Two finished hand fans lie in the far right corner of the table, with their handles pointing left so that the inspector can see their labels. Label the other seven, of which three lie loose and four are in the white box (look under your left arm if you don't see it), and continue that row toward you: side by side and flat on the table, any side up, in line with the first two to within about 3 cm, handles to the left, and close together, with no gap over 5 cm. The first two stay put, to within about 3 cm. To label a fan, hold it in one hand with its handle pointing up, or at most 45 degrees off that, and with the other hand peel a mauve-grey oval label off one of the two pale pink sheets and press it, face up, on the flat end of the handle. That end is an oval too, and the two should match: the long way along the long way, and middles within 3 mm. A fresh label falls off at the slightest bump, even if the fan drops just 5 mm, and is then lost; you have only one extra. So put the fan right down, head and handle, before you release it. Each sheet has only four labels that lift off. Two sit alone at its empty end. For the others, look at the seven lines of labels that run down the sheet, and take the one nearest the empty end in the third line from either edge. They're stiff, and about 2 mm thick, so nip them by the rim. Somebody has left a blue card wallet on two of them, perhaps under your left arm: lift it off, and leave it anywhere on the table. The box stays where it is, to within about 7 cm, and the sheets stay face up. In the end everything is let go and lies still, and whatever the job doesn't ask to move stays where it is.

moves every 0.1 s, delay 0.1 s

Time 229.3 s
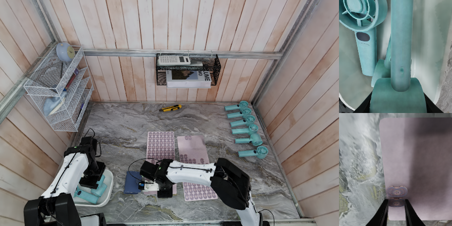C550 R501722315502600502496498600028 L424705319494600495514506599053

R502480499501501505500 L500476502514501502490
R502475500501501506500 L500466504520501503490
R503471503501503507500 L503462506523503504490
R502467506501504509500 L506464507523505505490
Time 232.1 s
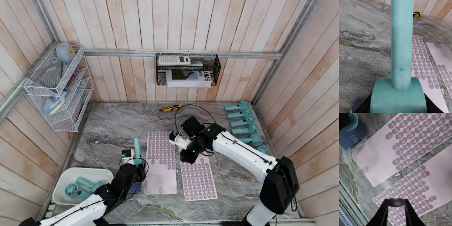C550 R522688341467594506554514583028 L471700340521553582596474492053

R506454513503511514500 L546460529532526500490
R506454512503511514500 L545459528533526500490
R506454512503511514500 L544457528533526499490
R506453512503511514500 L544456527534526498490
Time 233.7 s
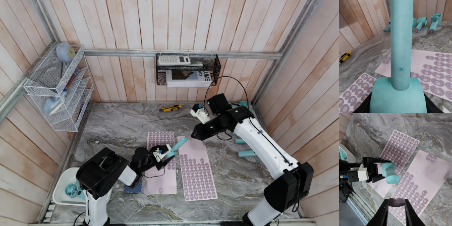C550 R532667357449584518576534555028 L509703357579523557553522418053

R495489499500501505500 L516475511519511497490
R494491498501500504500 L512478508517509497490
R493492498501499504500 L511479508515508497490
R494492498501499504500 L509477509514507496490
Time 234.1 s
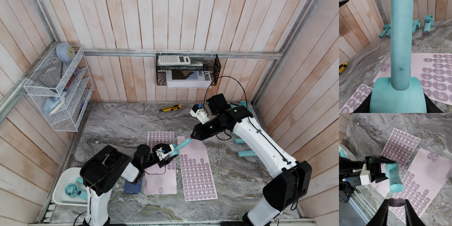C550 R532668357449584517577536553028 L513703359583521551545529415053

R495494498501499503500 L507476509514505496490
R494495497500499503500 L505477509512504496490
R494493497501499503500 L505479508511504496490
R494493497501499504500 L504479508511503495490
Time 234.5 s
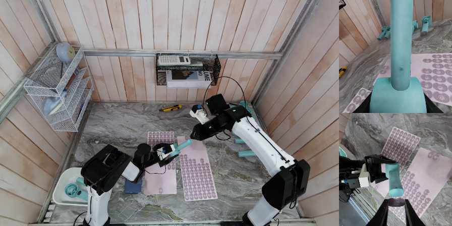C550 R532669357450585515577536552028 L514703359585520549542531415053

R495491496502499504500 L504478509511503495490
R495489496502499504500 L504479507510502495490
R495489496502499504500 L503481505509502496490
R495488497502499504500 L503485502507501497490
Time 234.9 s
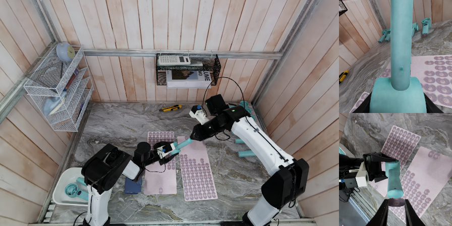C550 R532670357450585515577537552028 L514700361586516548541534416053

R495489497503499504500 L501491501504501498490
R496489498503499503500 L500495501
R498490499503500502500
R500491499503500502500
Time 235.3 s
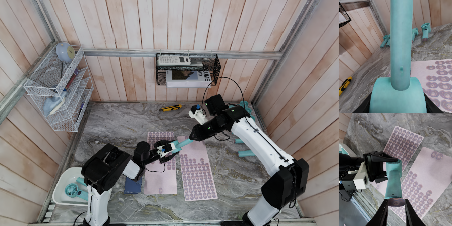C550 R530669357448584514576538553028 L515697361587512548540538417053

R500493500
R500496501
hold
R501503501
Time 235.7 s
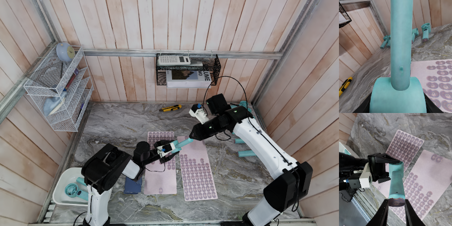C550 R530666356446583516575538554028 L515697361587512548541538417053

R501503501
R501503501
R501503501
R501503501
R501503501
R501502501
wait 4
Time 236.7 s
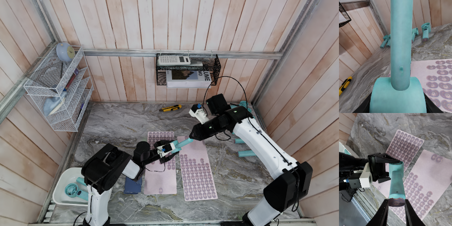C550 R530666356446583516575538554028 L515697361587512548540538417053

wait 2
R500505499498500499500
R499508498
R499510497497499498500
R500511496496500498500
R500511496496499498500
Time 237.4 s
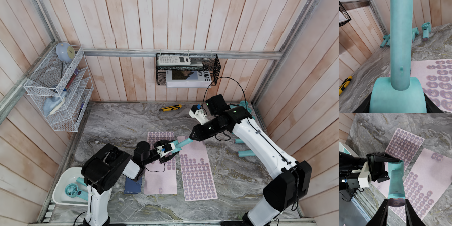C550 R530668356447583515575539553028 L515697361587512548541537417053

R500510495497499498500
R500508496497499498500
R500506496
R499504497
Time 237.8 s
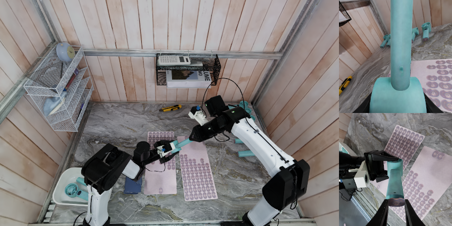C550 R530670356448584513576539553028 L515697361587512548541537417053

R499503497
R500502497
R500502497
R500501498
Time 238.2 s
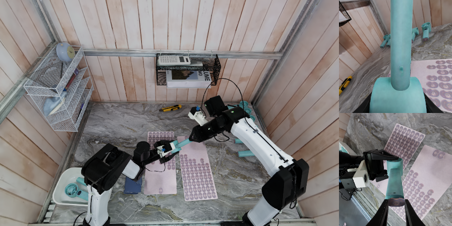C550 R530671356448584512576539553028 L515697361587512548541537417053

hold
hold
hold
hold
